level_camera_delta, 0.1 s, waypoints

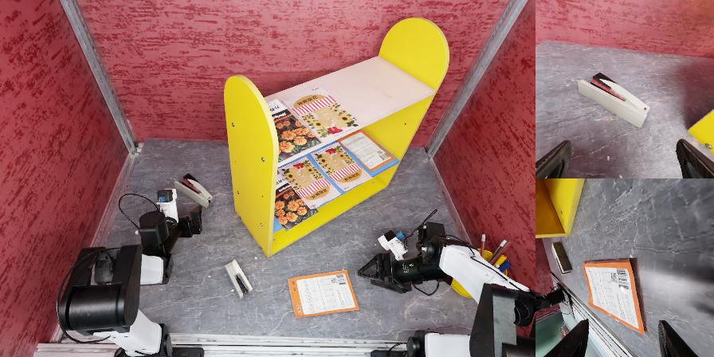R 287 805 331, -70 70 13, 70 71 -7, 59. L -236 778 524, 14 32 94, 98 -15 -9, 88. Camera 871, 1 77 64, 100 -2 0

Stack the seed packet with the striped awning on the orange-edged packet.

R498496486495498499501 L500500500
